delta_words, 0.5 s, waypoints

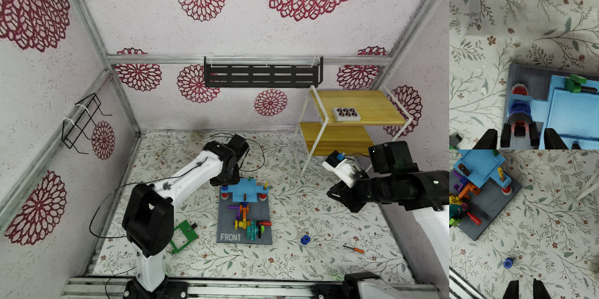R 310 547 296, -31 86 41, 79 0 61, 15. L -6 683 422, 1 96 28, 100 -3 9, 38. Camera 833, -1 76 65, 100 1 0

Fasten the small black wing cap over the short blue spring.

R right 0 close 1 L left 1 down 6 tipnear 1 ccw 2 tipleft 2 close 1
